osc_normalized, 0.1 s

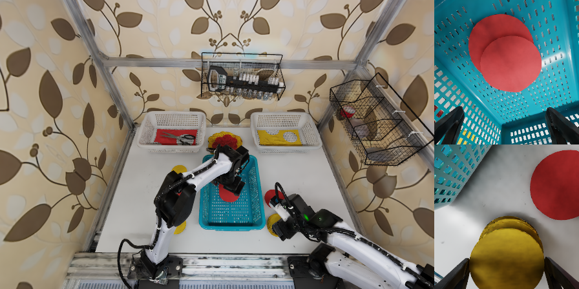R 149 -194 55, 28 21 -94, 59 -81 -1, 81. L 293 28 86, -2 1 -100, -49 -87 0, 92. Camera -99 76 900, 62 -1 -79, -1 -100 0

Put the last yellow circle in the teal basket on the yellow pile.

[0.002, 0.001, -0.006, 0.000, 0.000, 0.000, -0.65, 0.003, -0.001, -0.015, 0.000, 0.000, 0.000, -1.00]
